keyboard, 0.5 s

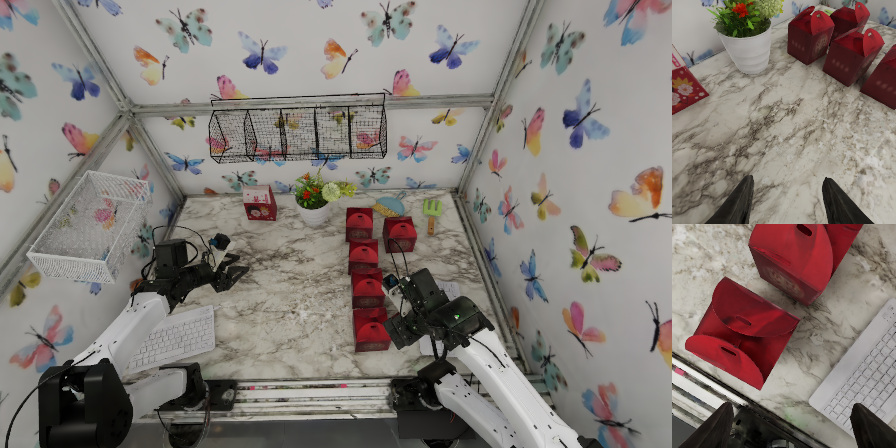R 146 733 280, -20 92 34, 84 -2 55, 84. L -291 722 442, 63 51 58, 68 -1 -73, 51. Camera 893, -2 78 63, 100 3 0

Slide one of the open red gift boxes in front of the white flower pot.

R> a11 f9 s17 k3 q3 l2 x1 L> r1 s1 k1 e5 j1 x5
